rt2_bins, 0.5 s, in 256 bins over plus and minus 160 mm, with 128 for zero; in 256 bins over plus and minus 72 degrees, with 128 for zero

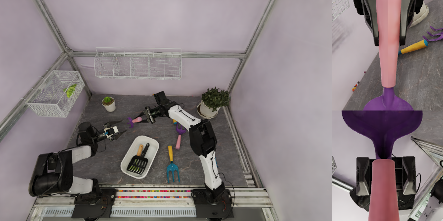R 356 104 209, -25 92 -30, -71 -39 -59, 24. L 328 197 178, 54 -83 -11, -71 -39 -59, 58. Camera -120 -46 889, 63 -2 -78, 0 -100 2

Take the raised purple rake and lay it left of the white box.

0 128 128 128 128 128 128 255 135 118 128 129 128 129 91
